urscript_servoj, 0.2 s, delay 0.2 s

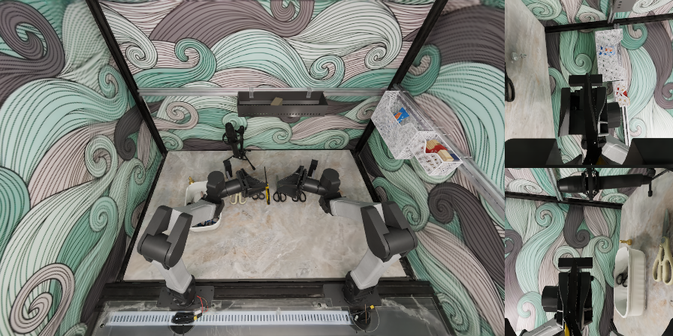R joints 13 100 48 50 -57 84, 346 -53 203, 34 94 -1, 8 -4 -100, 52. L joints -21 98 49 50 49 -85, 331 10 221, 34 -94 1, -10 -2 99, 18. Camera -124 62 878, 65 -1 -76, -1 -100 0
servoj([0.2298, 1.7402, 0.8396, 0.8745, -0.9900, 1.4609]) # right
rq_move(77) # right
servoj([-0.3597, 1.7142, 0.8505, 0.8811, 0.8555, -1.4867]) # left
rq_move(193) # left

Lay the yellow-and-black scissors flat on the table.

servoj([0.3025, 1.8123, 0.8771, 0.9035, -0.9205, 1.5728]) # right
servoj([-0.3639, 1.7725, 0.8163, 0.9411, 0.8553, -1.5639]) # left
rq_move(255) # left
